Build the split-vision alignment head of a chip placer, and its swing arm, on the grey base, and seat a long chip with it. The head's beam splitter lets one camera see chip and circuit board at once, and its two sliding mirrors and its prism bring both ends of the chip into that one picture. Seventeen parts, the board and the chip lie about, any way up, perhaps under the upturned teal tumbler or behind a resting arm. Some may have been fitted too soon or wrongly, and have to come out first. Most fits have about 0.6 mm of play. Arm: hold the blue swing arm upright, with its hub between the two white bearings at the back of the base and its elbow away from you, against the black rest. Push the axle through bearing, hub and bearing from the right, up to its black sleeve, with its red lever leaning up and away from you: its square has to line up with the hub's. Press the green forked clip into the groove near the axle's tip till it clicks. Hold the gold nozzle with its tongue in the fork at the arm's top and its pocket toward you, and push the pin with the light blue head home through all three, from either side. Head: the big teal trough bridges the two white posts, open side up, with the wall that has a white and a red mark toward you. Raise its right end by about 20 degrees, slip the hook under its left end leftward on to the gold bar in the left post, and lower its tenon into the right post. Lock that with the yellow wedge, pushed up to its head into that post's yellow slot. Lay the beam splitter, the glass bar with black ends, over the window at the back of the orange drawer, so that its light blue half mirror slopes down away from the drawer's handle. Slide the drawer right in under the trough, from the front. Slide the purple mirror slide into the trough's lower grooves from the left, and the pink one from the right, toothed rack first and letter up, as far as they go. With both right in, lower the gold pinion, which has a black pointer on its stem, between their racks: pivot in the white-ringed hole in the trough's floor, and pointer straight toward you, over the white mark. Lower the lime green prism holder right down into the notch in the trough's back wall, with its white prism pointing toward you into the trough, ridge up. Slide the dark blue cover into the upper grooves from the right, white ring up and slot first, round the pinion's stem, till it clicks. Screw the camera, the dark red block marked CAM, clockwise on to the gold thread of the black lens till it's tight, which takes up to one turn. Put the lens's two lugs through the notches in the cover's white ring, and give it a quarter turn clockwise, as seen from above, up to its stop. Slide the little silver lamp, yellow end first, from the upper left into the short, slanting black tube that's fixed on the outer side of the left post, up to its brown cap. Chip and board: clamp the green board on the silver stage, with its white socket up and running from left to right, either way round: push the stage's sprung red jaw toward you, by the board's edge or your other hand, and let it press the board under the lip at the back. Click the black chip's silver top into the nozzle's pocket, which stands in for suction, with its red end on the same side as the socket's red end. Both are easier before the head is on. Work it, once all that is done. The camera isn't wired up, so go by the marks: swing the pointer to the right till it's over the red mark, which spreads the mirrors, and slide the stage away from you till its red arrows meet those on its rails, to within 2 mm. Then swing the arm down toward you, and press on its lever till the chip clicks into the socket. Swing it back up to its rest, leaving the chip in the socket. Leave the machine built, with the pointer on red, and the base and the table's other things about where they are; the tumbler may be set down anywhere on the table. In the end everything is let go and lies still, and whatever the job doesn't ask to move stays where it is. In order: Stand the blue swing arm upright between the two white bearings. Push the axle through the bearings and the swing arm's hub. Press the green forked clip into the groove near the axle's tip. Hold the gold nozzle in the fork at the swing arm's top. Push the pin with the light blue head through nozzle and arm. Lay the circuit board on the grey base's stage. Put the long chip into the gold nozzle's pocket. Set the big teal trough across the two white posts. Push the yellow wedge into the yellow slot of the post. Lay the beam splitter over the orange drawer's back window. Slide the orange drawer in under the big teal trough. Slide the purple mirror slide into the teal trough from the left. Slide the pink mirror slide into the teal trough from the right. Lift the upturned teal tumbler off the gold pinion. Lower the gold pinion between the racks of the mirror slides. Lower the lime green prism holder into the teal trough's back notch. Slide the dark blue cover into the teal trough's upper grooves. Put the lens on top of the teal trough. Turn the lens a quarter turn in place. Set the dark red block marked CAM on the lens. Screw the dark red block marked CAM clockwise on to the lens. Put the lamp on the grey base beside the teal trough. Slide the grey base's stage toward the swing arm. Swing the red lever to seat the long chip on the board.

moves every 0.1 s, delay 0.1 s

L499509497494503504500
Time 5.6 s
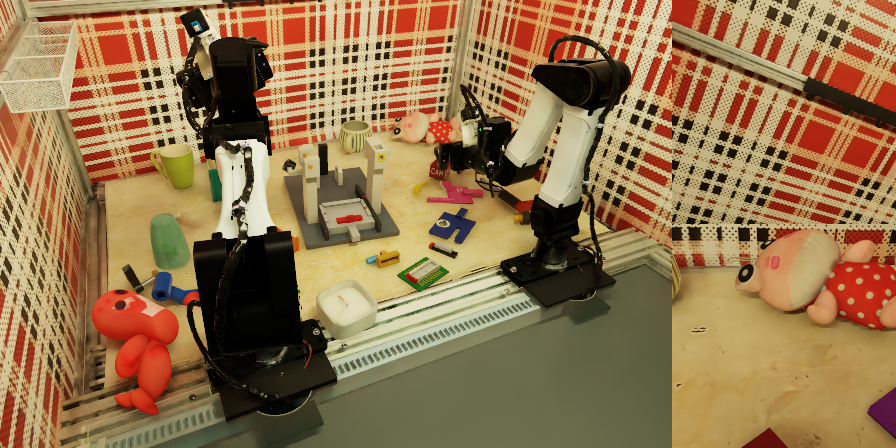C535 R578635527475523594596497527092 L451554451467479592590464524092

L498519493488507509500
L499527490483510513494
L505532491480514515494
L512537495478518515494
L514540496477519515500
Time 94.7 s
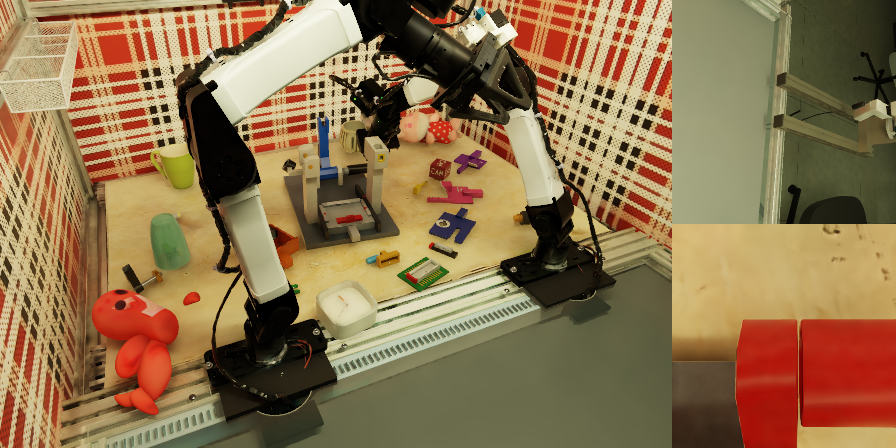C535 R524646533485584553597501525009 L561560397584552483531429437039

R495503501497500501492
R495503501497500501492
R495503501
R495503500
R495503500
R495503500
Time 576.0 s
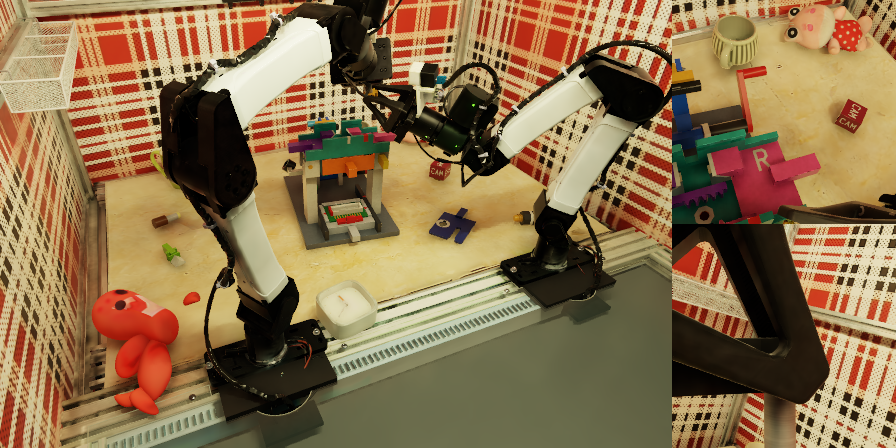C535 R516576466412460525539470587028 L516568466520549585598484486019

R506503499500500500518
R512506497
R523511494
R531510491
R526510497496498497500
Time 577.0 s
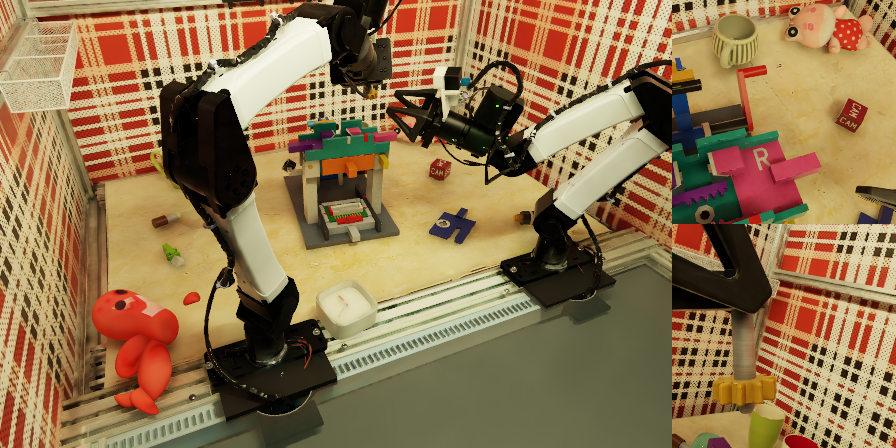C535 R528583468407473527533475591046 L515569466519550585598485487019

R497529510480490478500 L485518524488483505490
R499528508480490478500 L480519526487479505490
R500529506479490478500 L475519524487478505490
R502527505480490479500 L474517521488478505490
R502520501484492484500 L478512512492483504490
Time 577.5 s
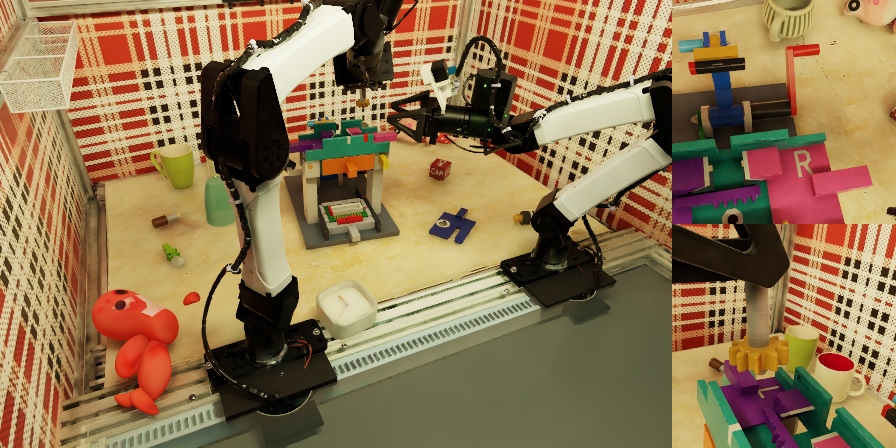C535 R529591475403501522522489597046 L512577477497564577599492510019

R502518499486492486500 L481512509492485504490
R501517499487493487500 L483511506493486504490
R502514502488494489500 L484508508494486504490
R502512501489495490500 L484510507494487504490
R501508498492495493500 L486508503496491504490
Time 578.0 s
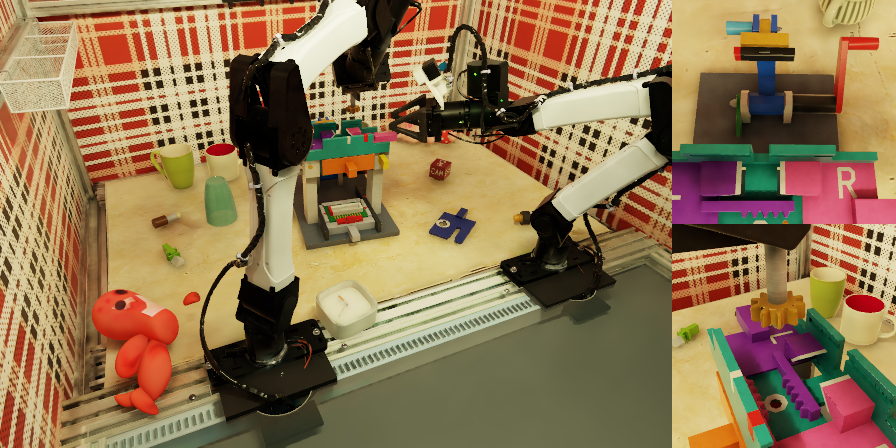C535 R530595476403516516516498599046 L509581481485569571597498523019

R501506499492496494500 L488506500498494503490
R501505500493496494500 L490505498499495502490
R501505503493496493500 L492507499500496501490
R501505503493496493500 L492509499500497501490
R502505502493496492500 L492509499500497501490
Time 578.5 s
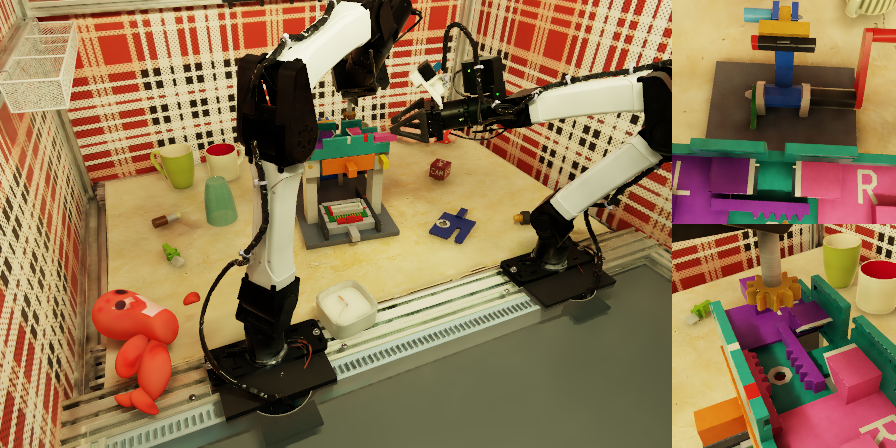C535 R531598477404524511513506599046 L508585482480572567596501527019

R502504499494496494500 L493500500502497500490
R502502498496497496500 L493493500504497499490
R501501497497497497500 L493491500504497499490
R500500498498498498500 L493492499503497499490
R500498499 L492491498503497500490
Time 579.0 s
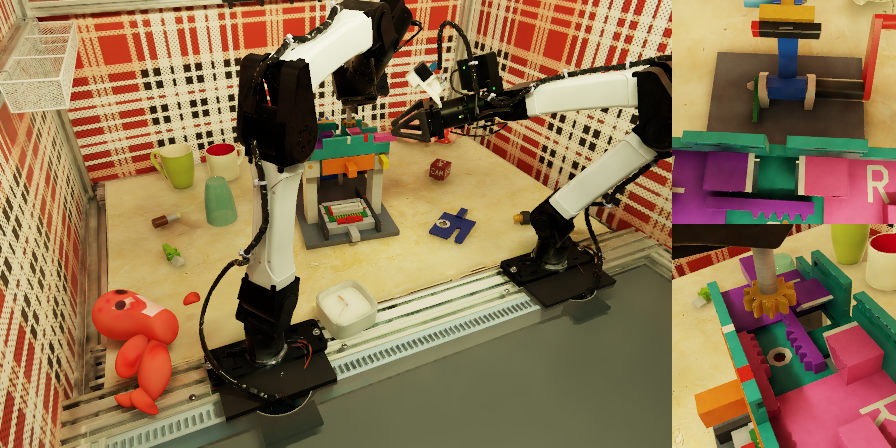C535 R531600478405530508512511599046 L508589482479572566596502528019

R500497499 L492492498503497500490
R500496499 L493492498503498500490
R500498499 L495494498
L497497499
hold
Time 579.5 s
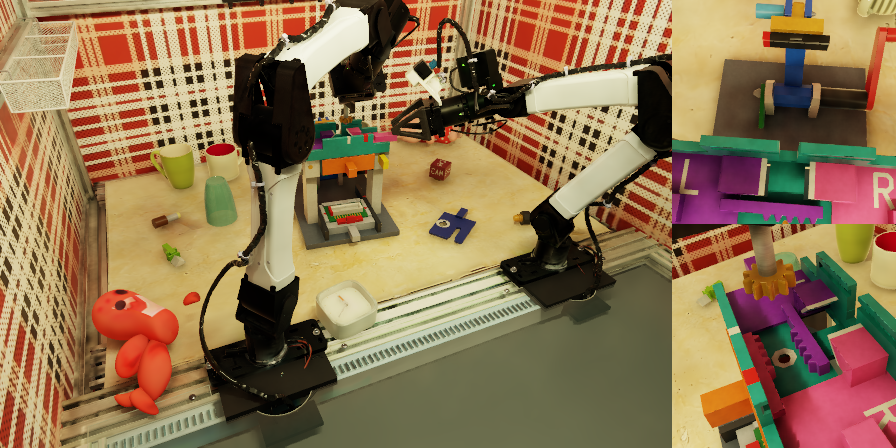C535 R531599477405530506510512599046 L506586481478570568595501530019

L501503501
L501502501
L501502501
L501502501
L501502501
L501502501
L501502501
L501502501
L501502501
L502508500
L503514500
L503519499
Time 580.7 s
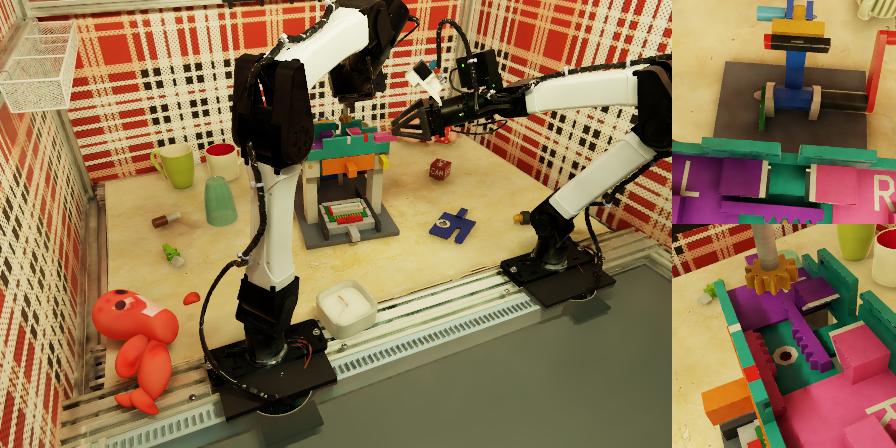C535 R531600477405531506510512599046 L506589482478571567595502530019

L503516499
L502506499503500499490
L502499499504500498490
L502496499505500498490
L501496498505500498490
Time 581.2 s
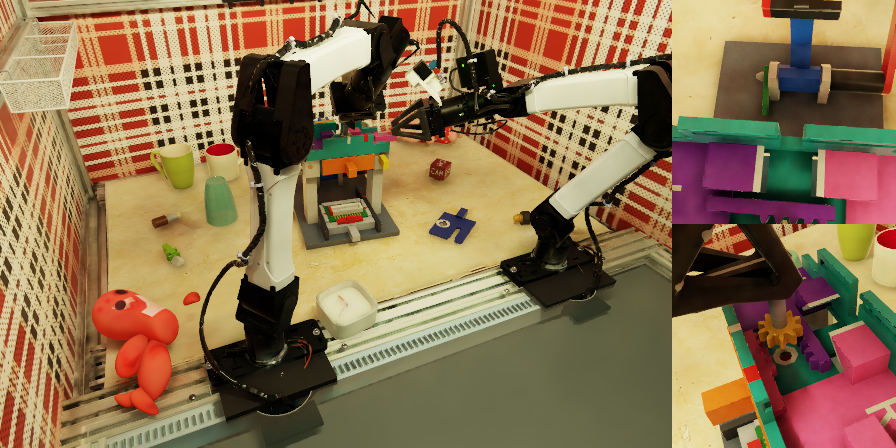C535 R531600477405531506510512599046 L506597482477572565595504530019

L501499498504500498490
L501499498504500498490
L501499498504500499490
L501497498503500499490
L501494498503500499490
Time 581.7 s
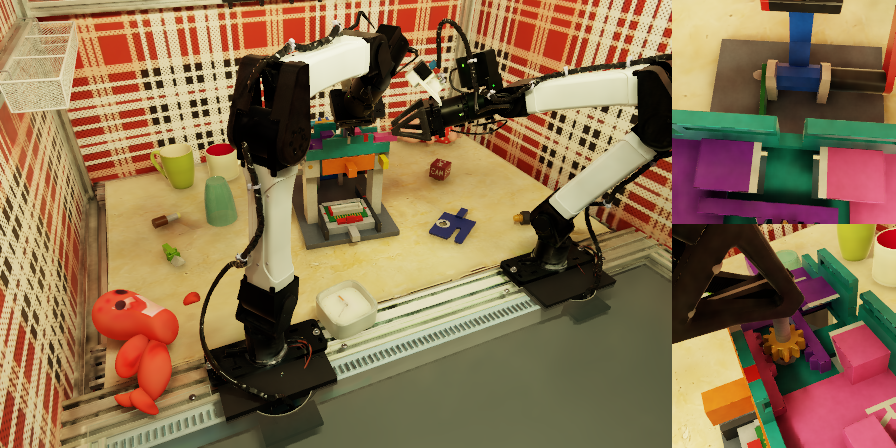C535 R531600477405531506510512599046 L506600482477572566595504530019

L501492498503500498490
L501492498503500498490
L501492497503500499490
L501492497503500499490
L501492497503500499490
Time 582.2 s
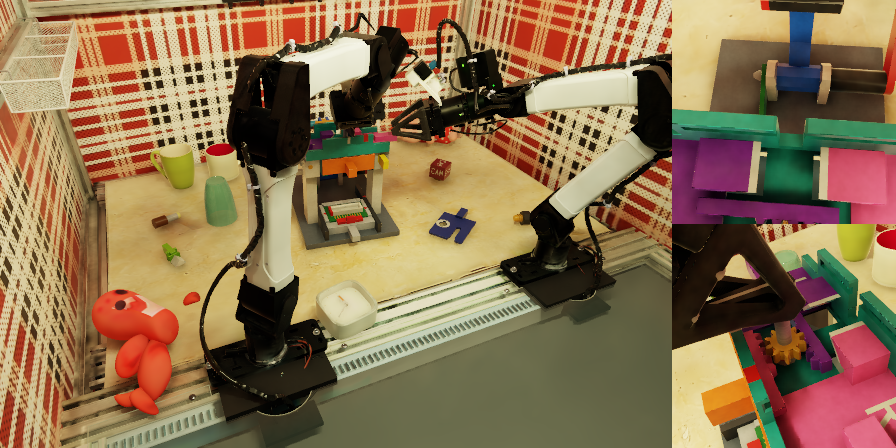C535 R531600477405531506510512599046 L506600482476571566595504530019

L500492498
L500494498
L501498499
hold
hold
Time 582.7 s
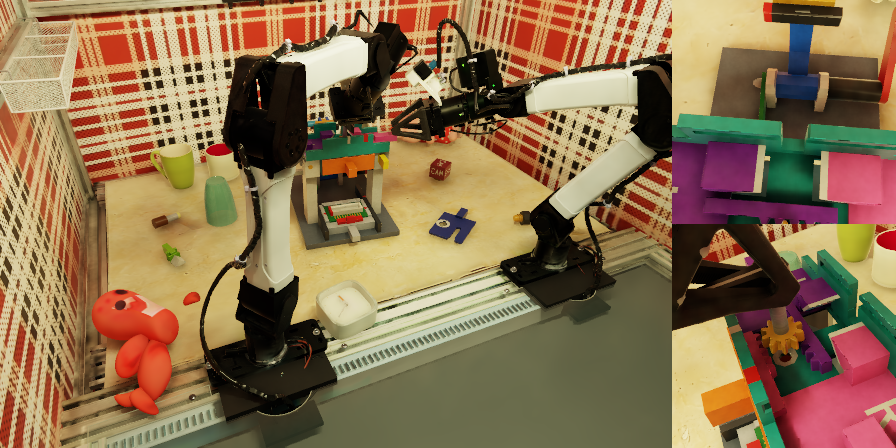C535 R531600477405530506510512599046 L506598481477569568595502530019

hold
L500502500
L501503500
L501505500
L500506500
L500506500
L500504500
L500503501
L500503500
L500502500
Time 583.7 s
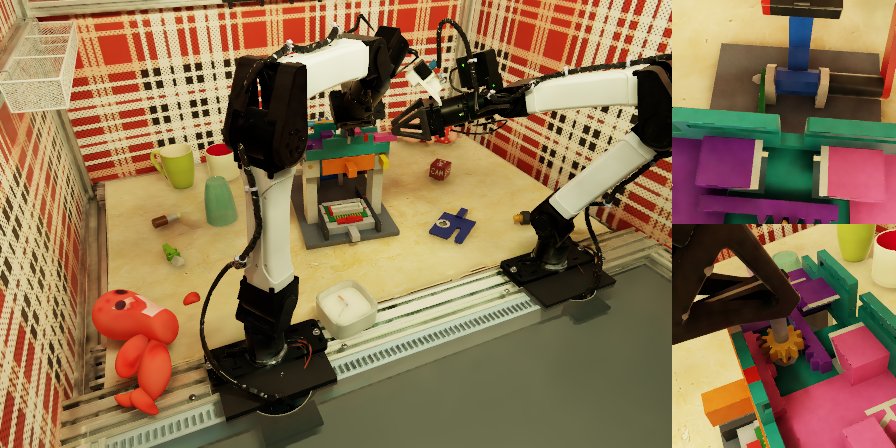C535 R531600477405530506510512599046 L506600481477570568595502530019

L500502500
hold
L500502500
hold
L500502500
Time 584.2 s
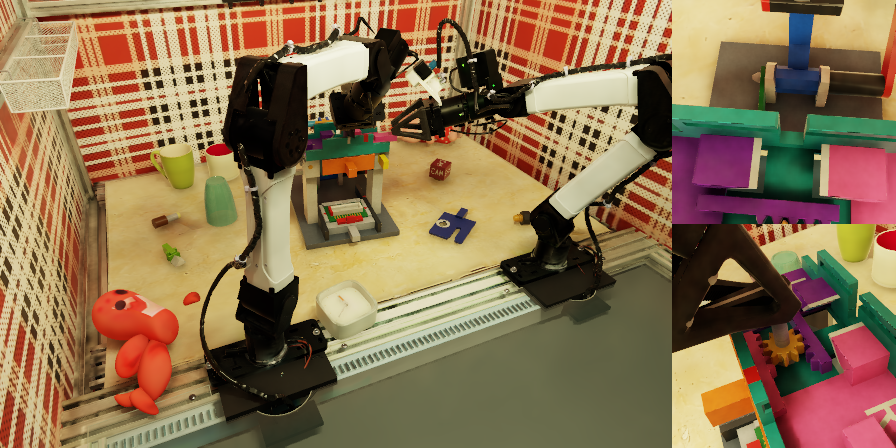C535 R531600477405530506510512599046 L506601481477570568595503530019

hold
L499502500
L499502500
hold
L500502500
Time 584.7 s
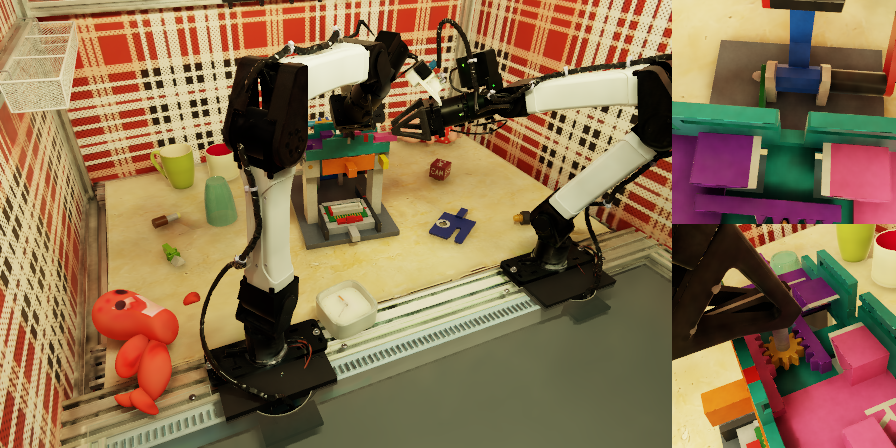C535 R531600477405531506510512599046 L506602481476570567595503530019

L500501500
L500501500
L499502500
L499502500
L500502500
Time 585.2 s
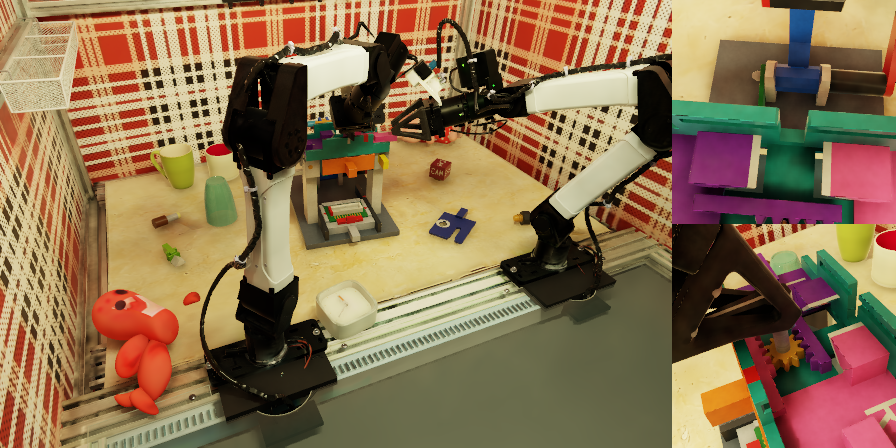C535 R531600477405531506510512599046 L506602481477570568595502530019

hold
hold
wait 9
L500502500499501500515
L500502500499501500515
L501502500499501500514
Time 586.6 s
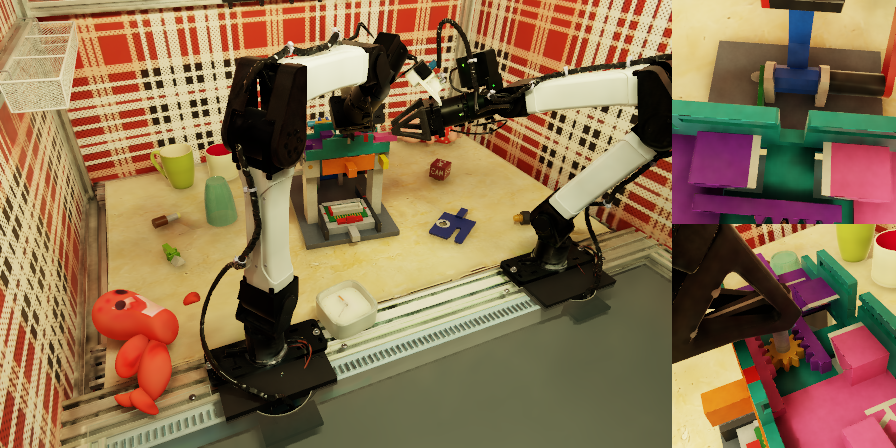C535 R531600477405531506510512599046 L506602481477569568595502530026

L501500499
hold
hold
hold
hold
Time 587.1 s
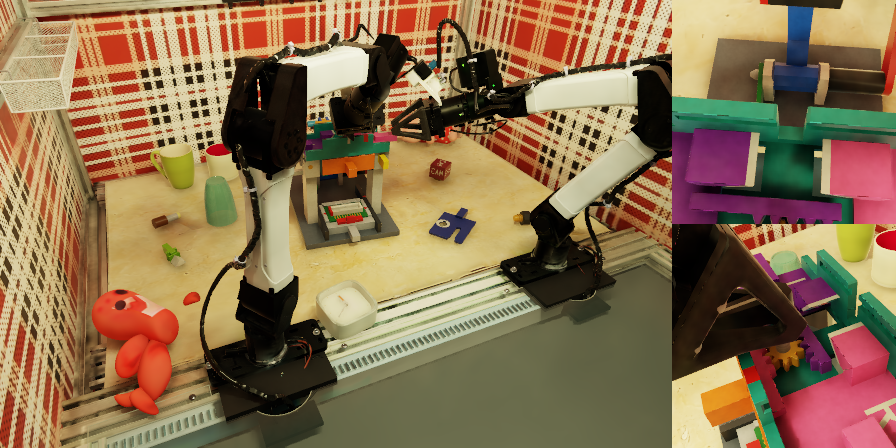C535 R531600477405531506510512599046 L506603481477570568595502530033

hold
hold
hold
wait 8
L502489495
L504479490
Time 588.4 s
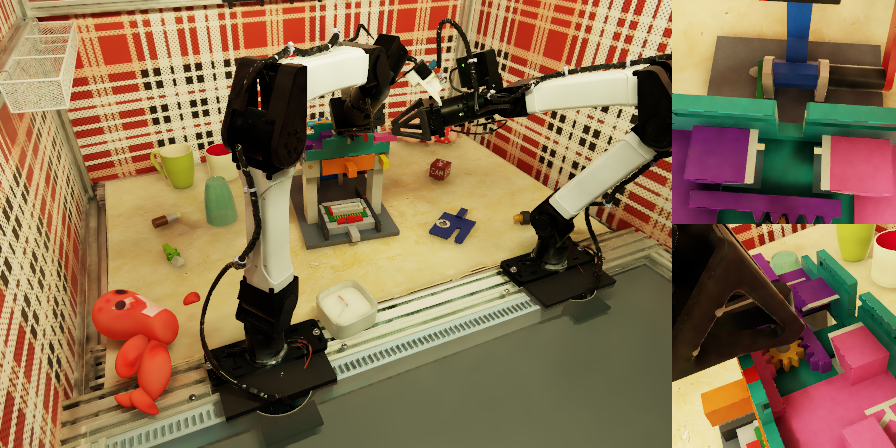C535 R531600477405531506510512599046 L506603481477570567596503529033

L503462482501499499500
L502450474501498499500
L485457471501495500500
L467469472500492501500
L458485475498491503500
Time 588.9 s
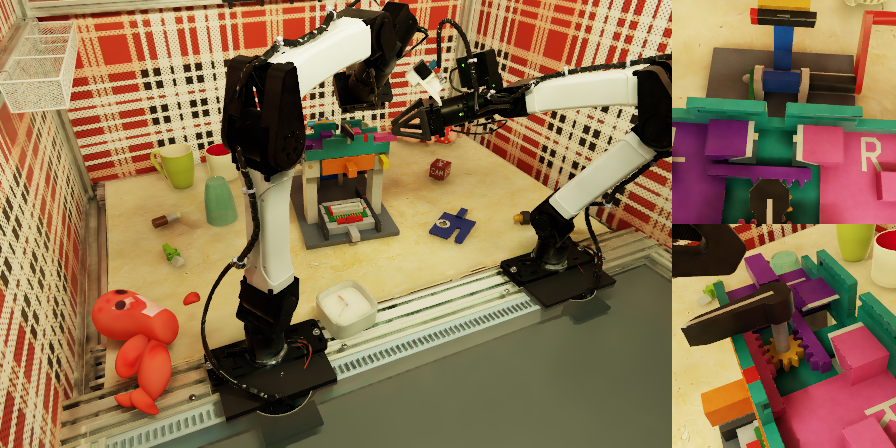C535 R531600477405531506510512599046 L507586473481569569596499528033

L455501480497491503500
L456514482497492503500
L458524483497493503500
L462525486499494502500
L466524490501495500500
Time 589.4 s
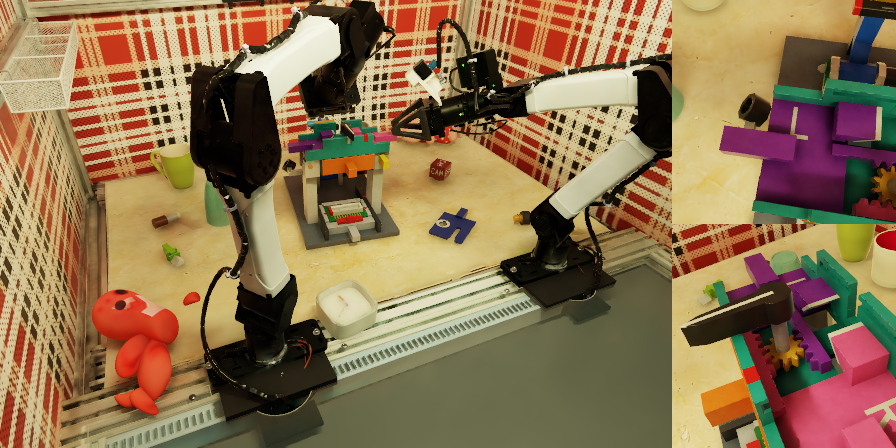C535 R531600477405531506510512599046 L490588466472571565593502538033

L468524492502496500500
L469525493502496499505
L470525494502496499505
L471524495502497499500
L471525494502497499506
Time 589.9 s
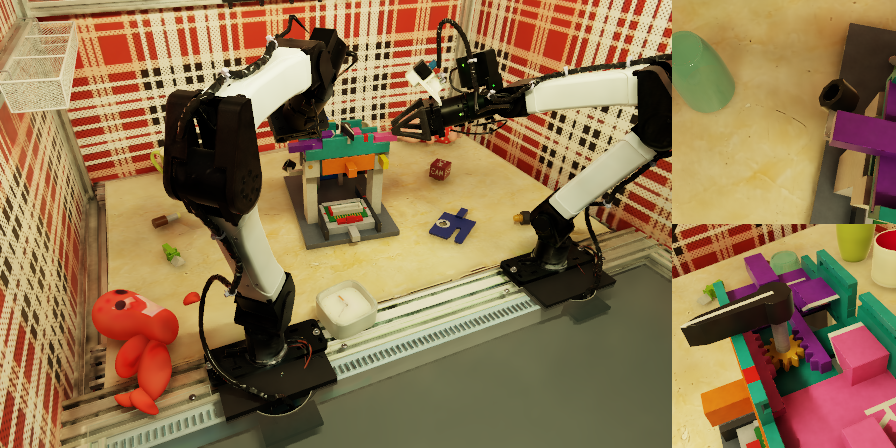C535 R531600477405531506510512599046 L475598459466571562589503545037

L470525494502497499506
L471525494
L470525494502498499505
L471525495502498500505
L471524495502498500500
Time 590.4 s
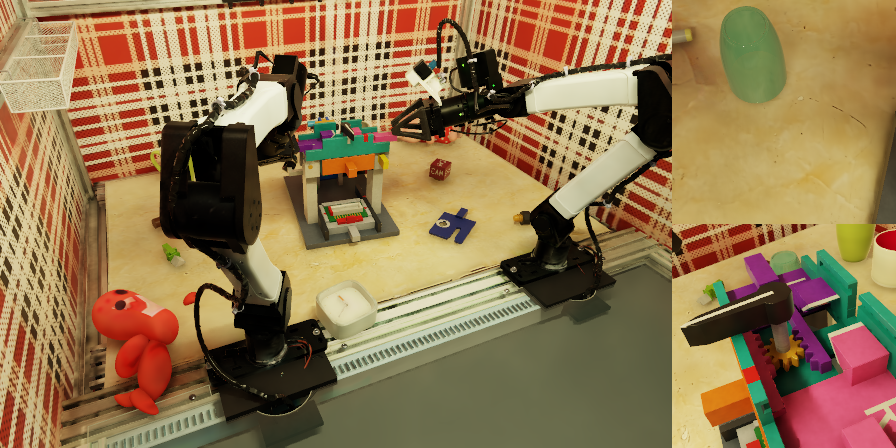C535 R531600477405531506510512599046 L460608453462571559585503552046

L471525495502499500505
L470525495502499499505
L471524495502499500500
L471524496503500500505
L471525496503500500505
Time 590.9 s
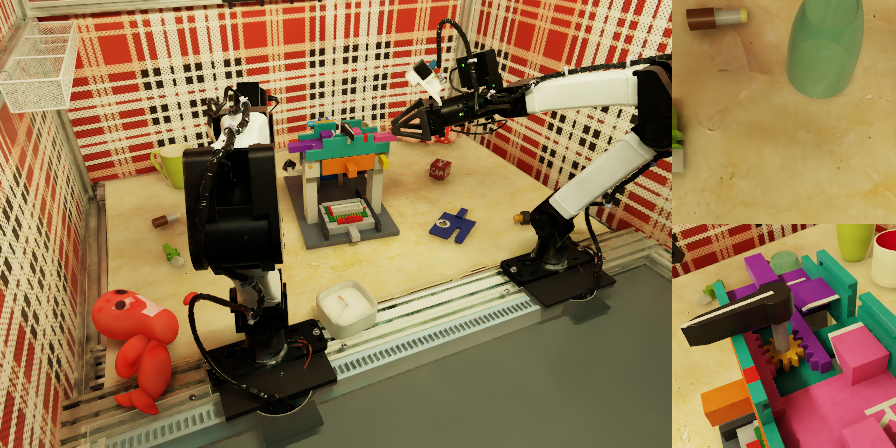C535 R531600477405531506510512599046 L446618448458572555581503558052

L470524496503500500500
L471524498503500500500
L472525499504501501500
L473527499503501501500
L474531499503500501500
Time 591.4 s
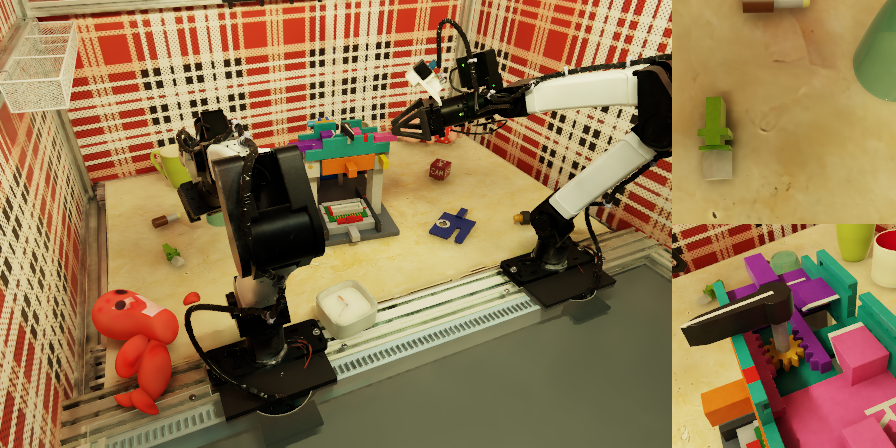C535 R531600477405531506510512599046 L433629442455573552577502564055

L475532500503500501500
L477531501504500501500
L483521504504501501500
L486516506505501502500
L489514507505501502500
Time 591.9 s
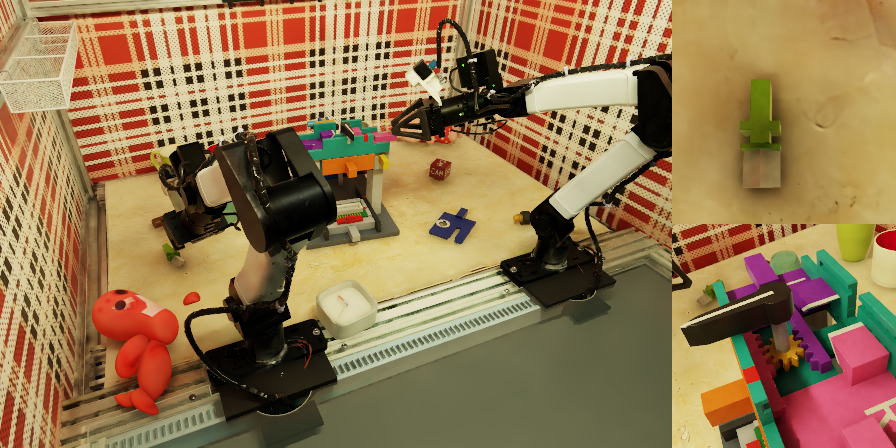C535 R531600477405531506510512599046 L424641438454574549574503567055

L489517504504500502500
L491517502503500501500
L492514502503500501500
L493511503503500501500
L494510503
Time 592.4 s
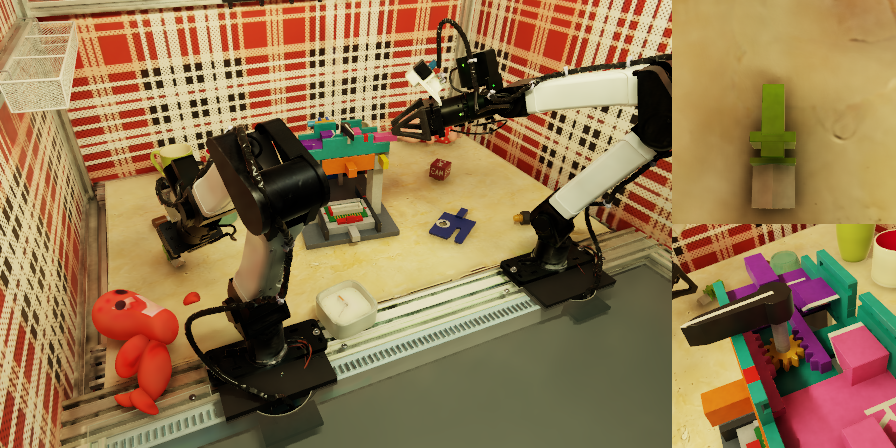C535 R531600477405531506510512599046 L421646438452573550574502568055

L495511502
L495512500502500501500
L496512500
L497509500
L498506501
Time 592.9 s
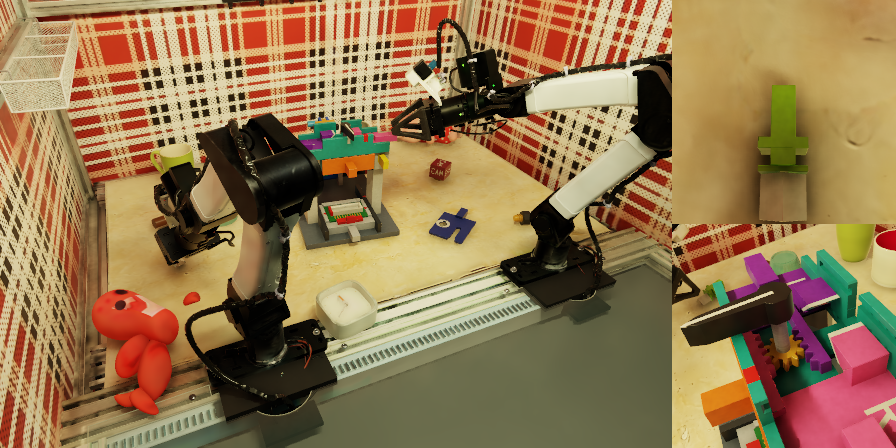C535 R531600477405531506510512599046 L419649438452572550573502568055

L499504501
L500505501
L501506500
L501506500
L501505500
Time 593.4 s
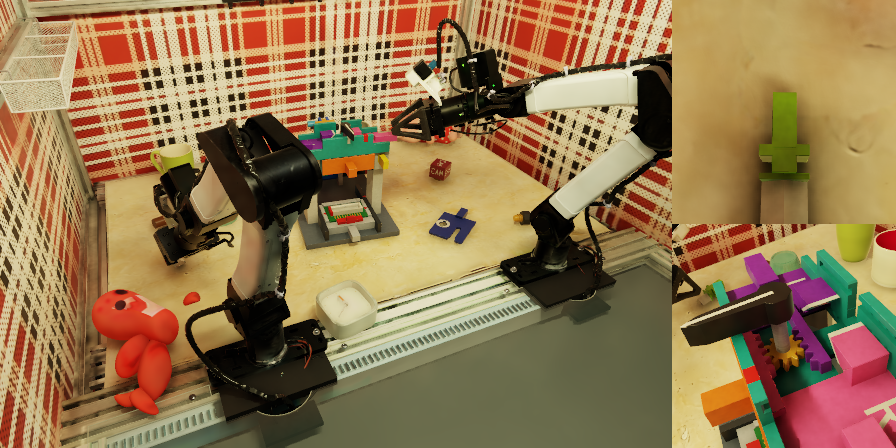C535 R531600477405531506510512599046 L419650439451571551573502568055

L500503500
hold
hold
hold
hold
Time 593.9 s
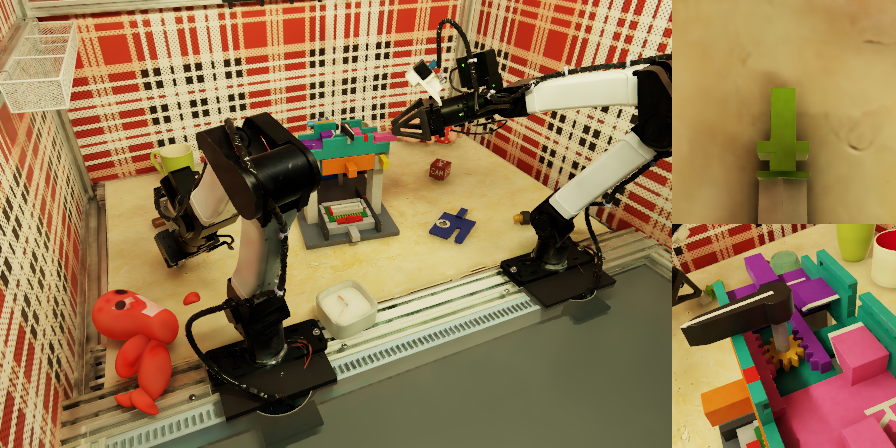C535 R531600477405531506510512599046 L419650439452571551574501568055

hold
L497506503500499500500
L493511507
L489515510
L487513513
L487503512503499503500
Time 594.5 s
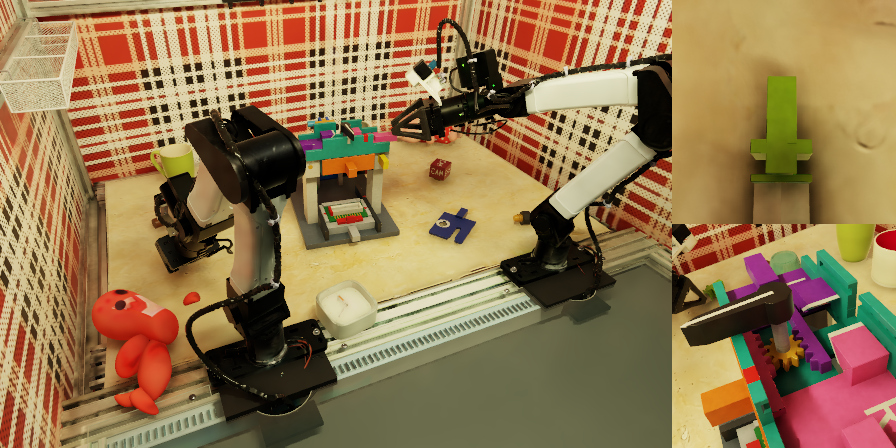C535 R531600477405531506510512599046 L418657440454574549574501568055

L486498513504499504500
L485495514504499504500
L485497514503499503500
L486496512503499503500
L486494512504499504500
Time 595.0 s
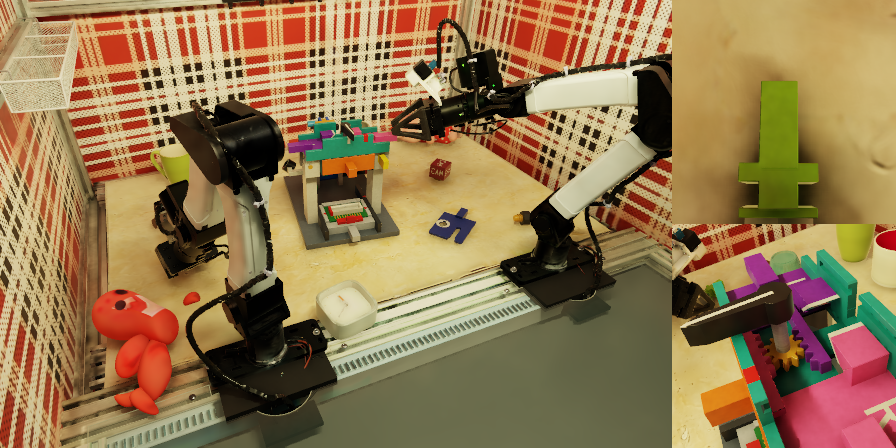C535 R531600477405531506510512599046 L416661442454574549574501568055

L487495511503499503500
L488497511502499503500
L489500510
L491501508
L494500505
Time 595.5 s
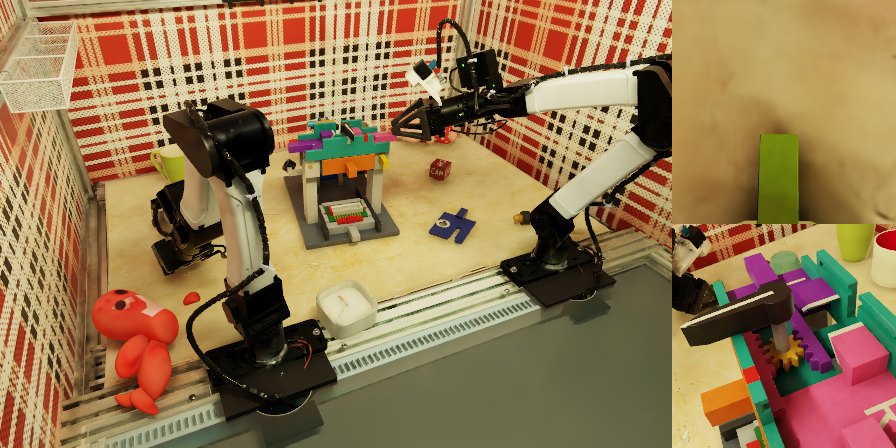C535 R531600477405531506510512599046 L413661446451570552573500568055

L497501502
L498501501
L498501501
L498501501
hold
hold
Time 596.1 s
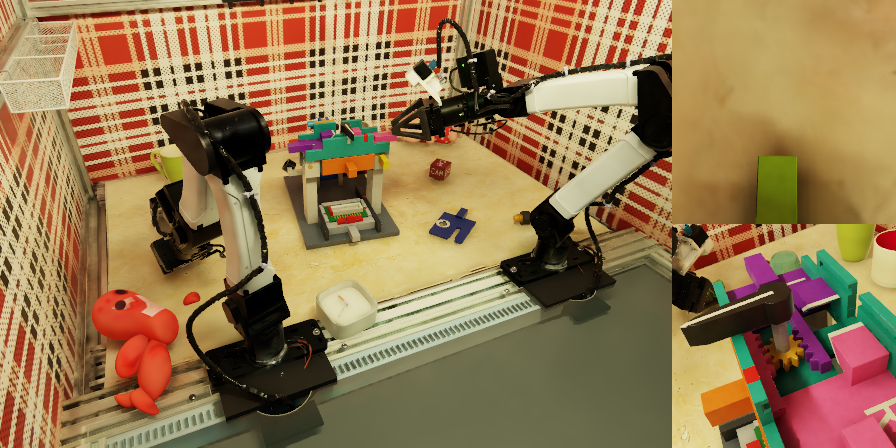C535 R531600477405531506510512599046 L412661447451570552573501568055

hold
L500501499499500499460
L500501499499500499460
L500501499499500500462
L501501499500500500477
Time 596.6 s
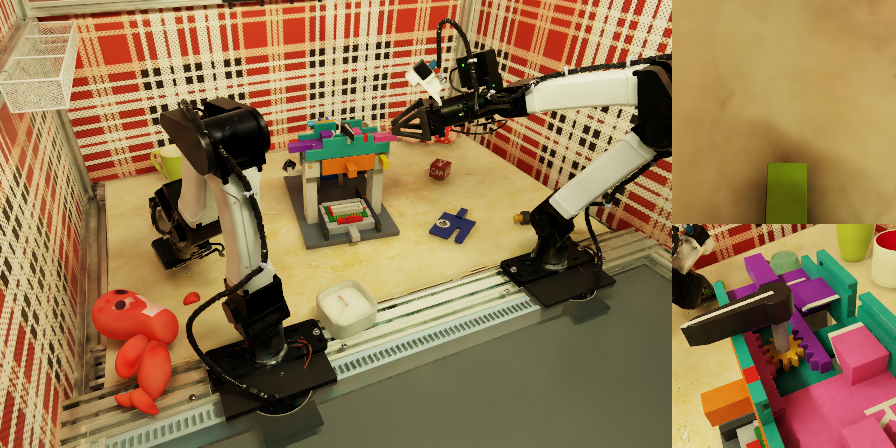C535 R531600477405531506510512599046 L412661447451571552573501568023

L501501499500500500477
L501501499500500500477
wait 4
L502486498
L502472497
L508459498
L511449504503502502490
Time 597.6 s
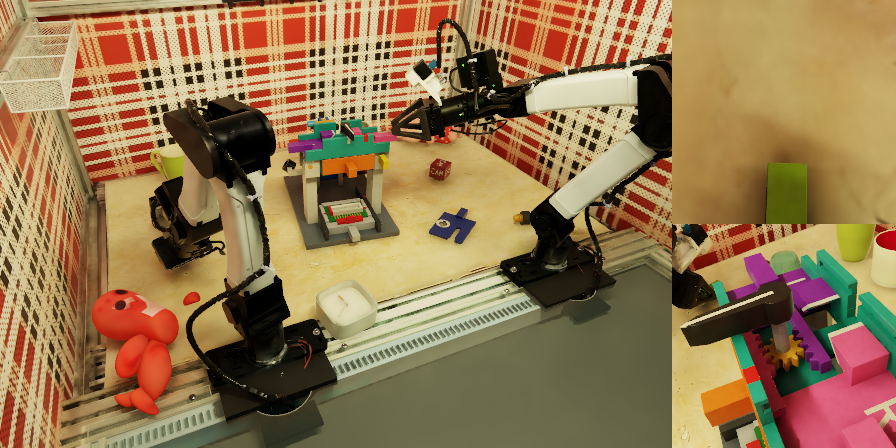C535 R531600477405531506510512599046 L413658445452572550573501568023

L514448506503503502490
L512466505
L515468503502503500490
L518466503502503501490
L522455506505505503490
